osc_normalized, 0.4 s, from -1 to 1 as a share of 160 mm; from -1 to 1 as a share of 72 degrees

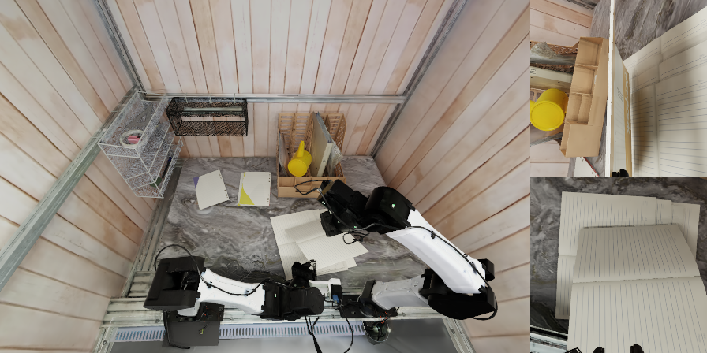R 185 -138 295, 40 11 -91, 27 -96 1, 17. L 106 -102 159, 75 -56 -35, -49 -13 -86, 1. Camera -113 68 884, 63 -2 -77, -2 -100 1

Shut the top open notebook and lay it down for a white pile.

[0.000, 0.000, 0.000, 0.000, 0.000, 0.000, 0.67, -0.007, 0.255, 0.066, -0.045, -0.003, 0.129, 1.00]
